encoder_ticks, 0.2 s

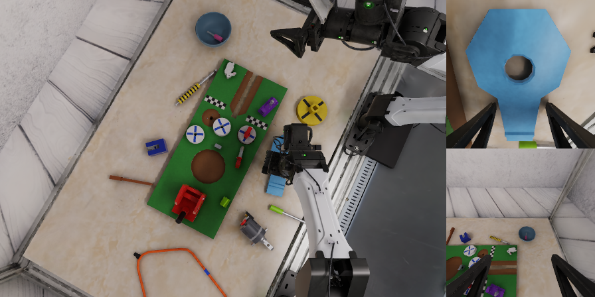R joints 0 62 61 -24 0 -1, 360 -308 314, 91 -1 -42, -1 -100 0, 93. L joints -63 122 88 -55 1 14, 180 -55 17, 0 -3 -100, -98 -22 0, 75. Camera 318 72 845, 6 -12 -99, -89 -46 0
2046,2754,2746,1771,2050,2042,93,1326,3438,3047,1427,2059,2207,75

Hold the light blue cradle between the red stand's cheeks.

2046,2754,2746,1771,2050,2042,93,1328,3442,3048,1430,2059,2209,76
